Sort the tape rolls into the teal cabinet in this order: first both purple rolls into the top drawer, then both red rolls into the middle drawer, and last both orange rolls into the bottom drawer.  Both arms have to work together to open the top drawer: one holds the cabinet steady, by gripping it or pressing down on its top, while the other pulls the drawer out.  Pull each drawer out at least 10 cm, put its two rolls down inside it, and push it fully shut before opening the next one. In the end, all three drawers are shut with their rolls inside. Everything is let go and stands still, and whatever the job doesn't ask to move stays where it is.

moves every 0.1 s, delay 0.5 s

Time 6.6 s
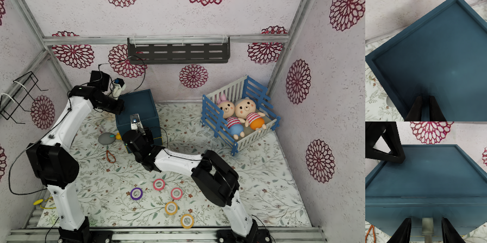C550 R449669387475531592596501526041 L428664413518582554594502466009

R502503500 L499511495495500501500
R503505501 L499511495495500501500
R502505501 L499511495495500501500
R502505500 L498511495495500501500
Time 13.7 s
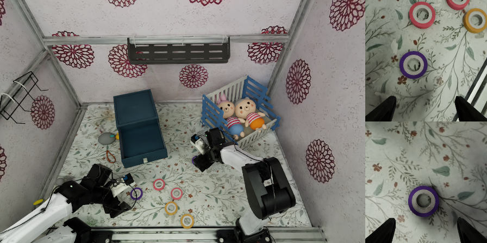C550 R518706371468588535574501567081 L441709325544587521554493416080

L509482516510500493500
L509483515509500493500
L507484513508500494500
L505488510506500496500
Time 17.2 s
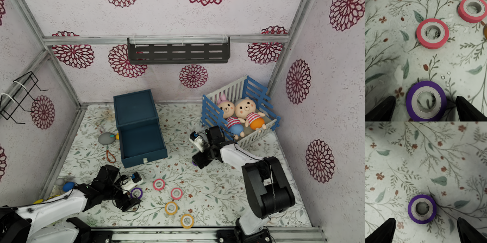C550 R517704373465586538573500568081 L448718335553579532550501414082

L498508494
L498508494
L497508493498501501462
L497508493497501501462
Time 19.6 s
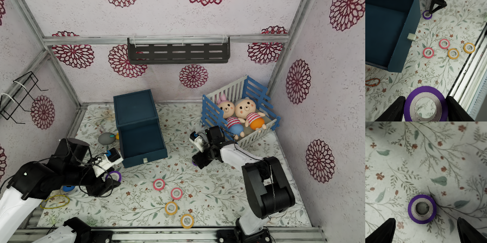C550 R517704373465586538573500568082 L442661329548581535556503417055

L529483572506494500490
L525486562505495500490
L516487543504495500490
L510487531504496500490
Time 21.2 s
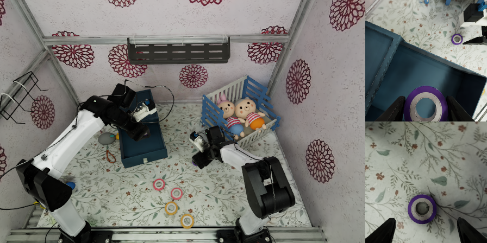C550 R517705373465586538573500568082 L461660377535587534566503425055

hold
R496508500 L501508501
R491517501 L502516503500501499490
R491524502 L504530505
R491524503 L506537506
R493516506503500501500 L509536508502502497490
R495509508505500501500 L512532511504501496490
R495506509505500501500 L513523511505501496490
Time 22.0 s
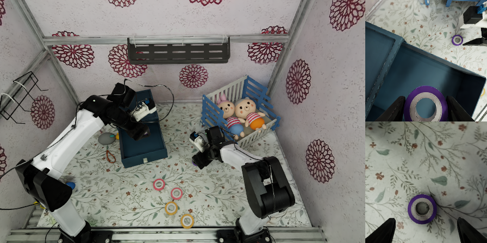C550 R517706373465586537574500568082 L461660377535587534566503425055

R495507507504500501500 L512518510505501496490
R496504506503500501500 L510514508504501497490
R497504502 L509515505502501498490
R498504499 L507512503
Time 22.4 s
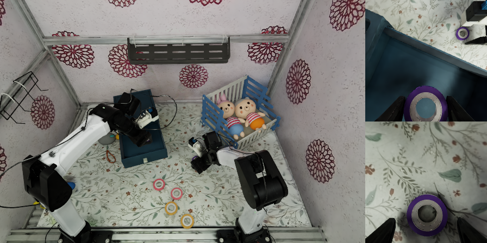C550 R516715372466588534574502568082 L461674378533589531566501425055

R498504498 L506510501
R498504498 L504510500
R498504498 L503511499
R498504498500499499462 L503511498499501500514
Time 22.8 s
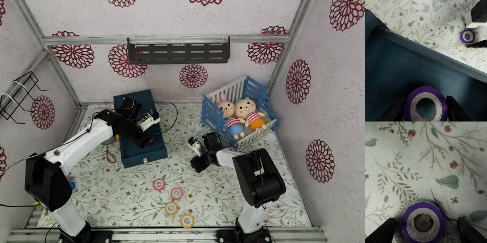C550 R515716374465586537574501568082 L463679380535587534566503425055

R499504497499500499462 L503511498498501500509
R500504497499500499479 L501501497499501500506
R501504496498500499492 L499488496
R501495496499499499492 L495468493
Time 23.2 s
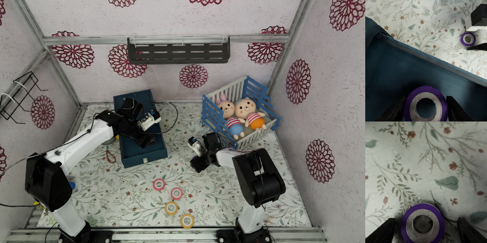C550 R515716374465586538574500568082 L463679381536586536566503425055

R501487497499499499492 L491449491
R499466497 L488436489
R496444499 L483435485
R485421507503499502490 L469450478498496500500
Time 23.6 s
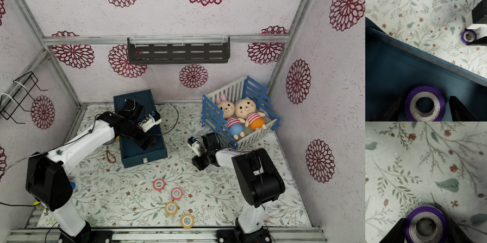C550 R514716375465585539574500567053 L464681381535587535566503425064

R476406515507499504490 L454464474498490499500
R471406515506499505490 L433476470500481499500
R471410511504499504490 L421479468503475497500
R470414509503500504490 L417487470505471497500
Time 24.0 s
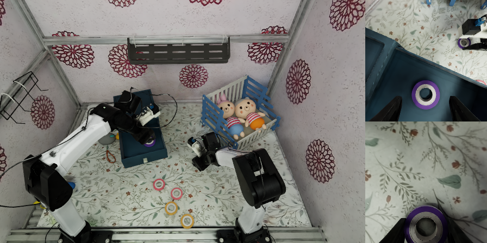C550 R515714373466587535574502568053 L464667381536586537566504425064

R469416507503500504490 L418495474507469497500
R460428504502500503490 L432517481507470497500
R453438500501500503490 L444534488508471497500
R442453494501500503490 L463542496508474497500
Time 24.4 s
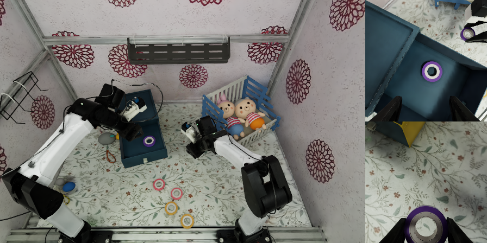C550 R506689378462584539572500570053 L449657375533585541574503433064

R436463490502501503490 L476540504510476497500
R433475488503502503490 L486524511511480498500
R433482489504503504490 L490512513512484498500
R443485493505504505490 L493497514511489499500
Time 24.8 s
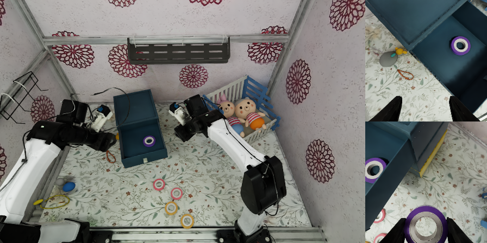C550 R492664382456579542570500572053 L423659365520583552591503460064

R452483498505505505490 L495491510509493499500
R467480503506505505490 L496489508507496500500
R477477506506505506490 L497491504505497500500
R491478505506504505490 L497492502504498501500
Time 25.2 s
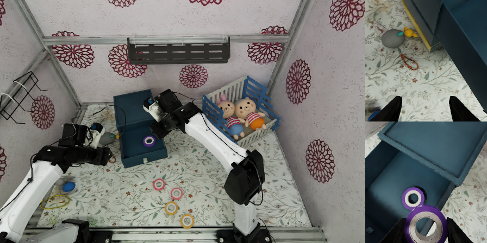C550 R468657378453579540566501575053 L415676361510582556598502480064

R497478507505504504490 L497493501504498501500
R499478507505503504490 L498494501503499501500
R499478507505502504490 L498497501
R500480505505502504490 L499500500
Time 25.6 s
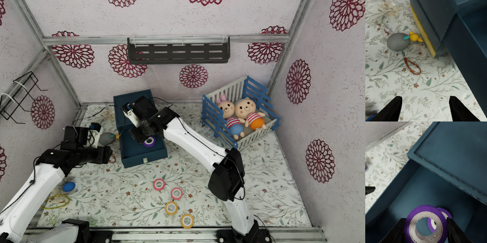C550 R451658374452578540566501575053 L414677364507579561599501487064

R499480505505501504490
R499482505504501504490
R499483504504501504490
R500488502503500503490
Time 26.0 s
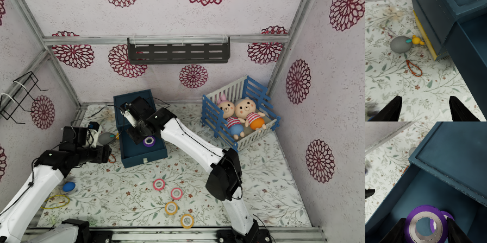C550 R450658374453577542568501574053 L414675364506577564599502488064

R501493501
R501494500
R502495500
R502496499
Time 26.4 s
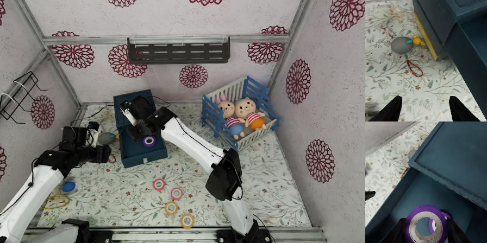C550 R450655375452576544568501573053 L413674364505577564599503488064

R502496499
R502498499
hold
R501503500
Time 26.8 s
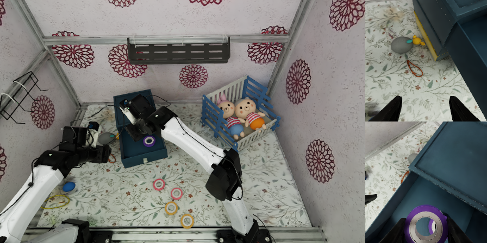C550 R449654376451575545568500573053 L413674364505577564599503488064

R500503500
hold
hold
hold
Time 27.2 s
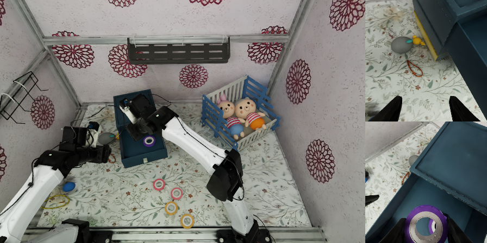C550 R450652375450573546568501573053 L413674364505577564599503488064

R498510500
R496519501
R494531503499500498490
R491535505499500498490
R488534508500500498490
R486539510499500497490
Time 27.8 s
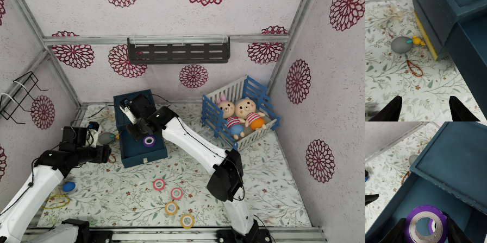C550 R450653375450574546568501573053 L413674364505577564599503488064

R486540510498500496490
R488542508497500495490
R491537505497500495490
R493530504497500496490
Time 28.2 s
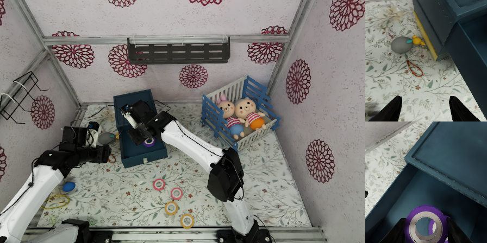C550 R449661376452576544569500573053 L413674364505577564599503488064

R494524503498500497490
R495521502498500497490
R496519501499500497490
R496518501498500497490
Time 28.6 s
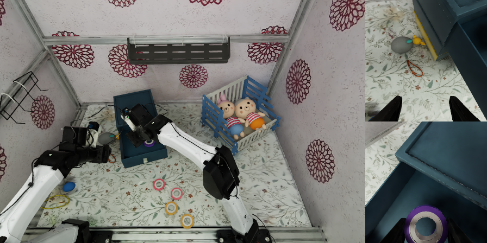C550 R447669378453577544569500573053 L413674364505577564599503488064

R496518501498500497514
R497519500498500497512
R498507499499500498509
R500491497501500500500
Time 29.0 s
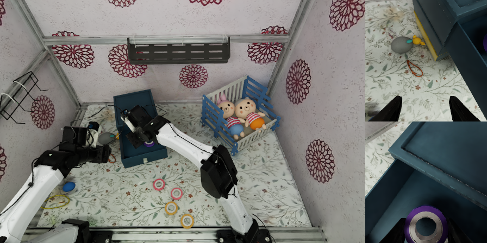C550 R446671379454577543569500573053 L413674364505577564599503488064

R504467494503500502500
R507449491504500504500
R510432489505500506500
R512420486506499507500
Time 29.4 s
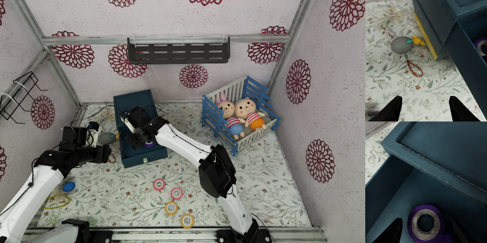C550 R446674379455579542569500573064 L413674364505577564599503488064

R515421482506500507500
R517429478506501506500
R520452471506504505500
R520469466506507504500
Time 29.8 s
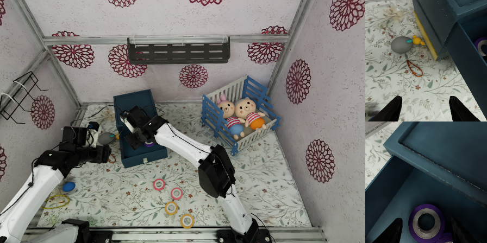C550 R446671379456579543569499573064 L413675364505577564599503488064

R523481456509513507492
R523482452513518510492
R524487451517522514491
R524487455520526518495
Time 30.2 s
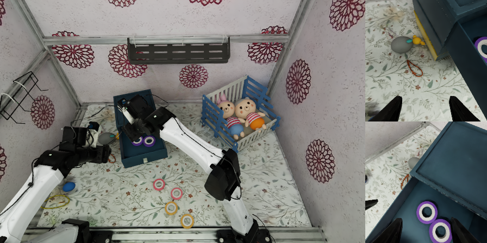C550 R448651375450572548569499573064 L413675364505577564599503488064

R523505469521529520491
R521521480522532522493
R516529495521531521493
R512527503520529521500
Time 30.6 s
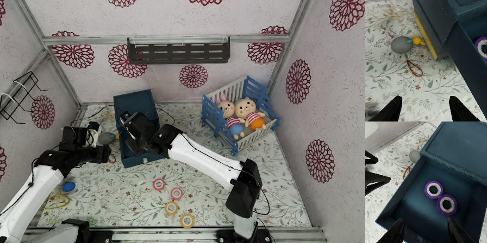C550 R455652358455569556574493567056 L413675364505577564599503488064

R506510509517524521500
R504503509514519519500
R503494507509513515500
R504489505506509511500
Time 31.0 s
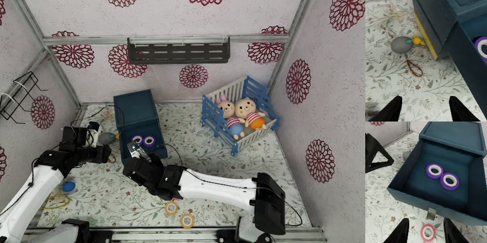C550 R461663342462554575585489551046 L413675364505577564599503488064

R504489504504506507500
R504493503502505504500
R504496501502504503500
R504497501501503502500
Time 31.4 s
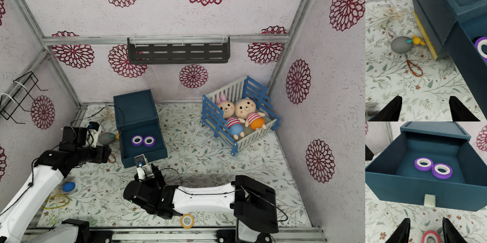C550 R462673342472538588594493533043 L413675364505577564599503488064

R503498501
R502499500
hold
hold
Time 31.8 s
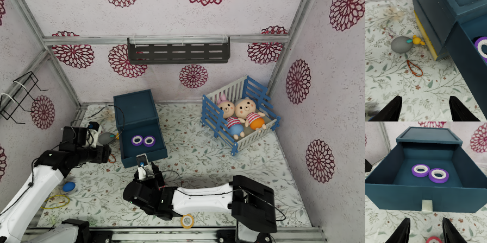C550 R463671343474533591596498528043 L413675364505577564599503488064

hold
hold
R498500506
R497500513
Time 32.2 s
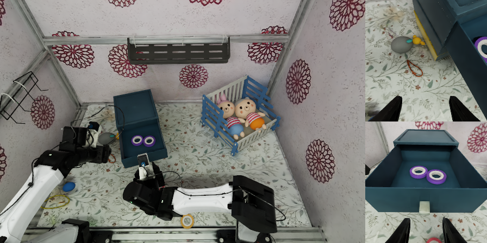C550 R463671343475532591597500526043 L413675364505577564599503488064

R494499521
R491499527
R485497539
R479495547500497501500
R475494555500496502500
R473494560500495502500
R473494562500494501500
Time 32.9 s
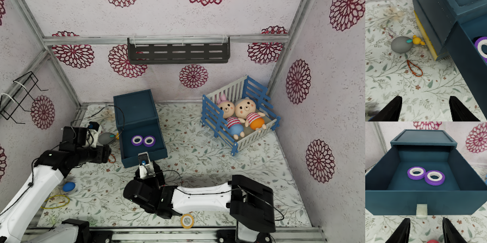C550 R464671346477532592597499524043 L413675364505577564599503488064

R473494562501494501500
R475494556501494501500
R477494549501494501500
R481495536500494501500
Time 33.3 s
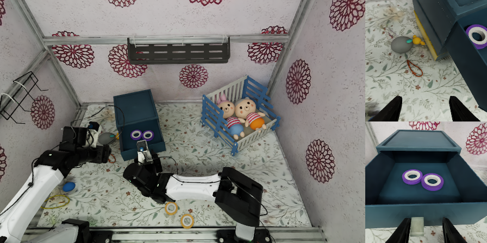C550 R460672360480533592598499522043 L413675364505577564599503488064

R484495527500494501500
R488496519500495500500
R490497516500495500500
R492498512500496500500
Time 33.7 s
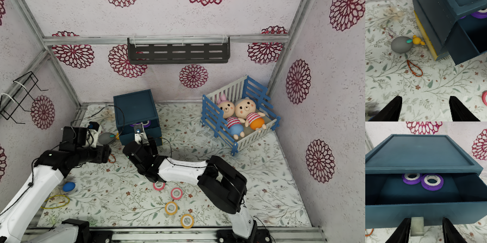C550 R455672379480533592598499521043 L413675364505577564599503488064

R494499509500496500500
R495499508500496499500
R496499507500497499500
R496499507500497500500
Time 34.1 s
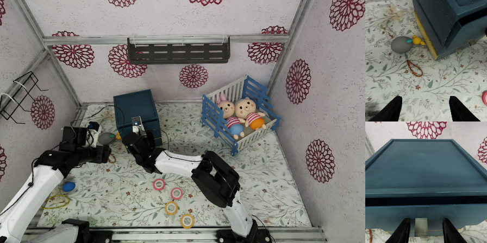C550 R451671386478532592597500523043 L413675364505577564599503488064

R496499507
R497499506
R498499504
R498499502
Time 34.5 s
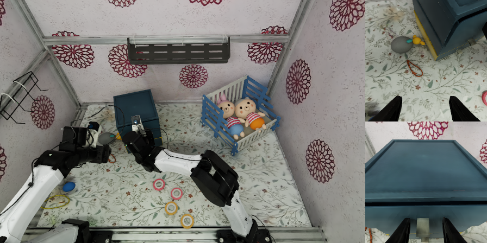C550 R450671387477533592597500524043 L413675364505577564599503488064

R499499501
hold
hold
hold
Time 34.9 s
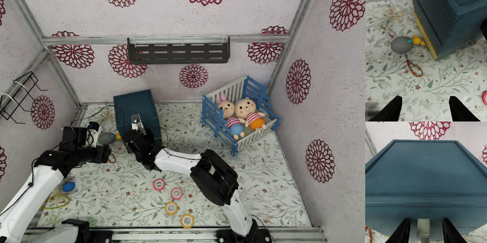C550 R450671388476533591597500526043 L413675364505577564599503488064

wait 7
R502499493
R504499485
R508499475
R512499465499499499500
R525495466498498499500 L507504498500504500500
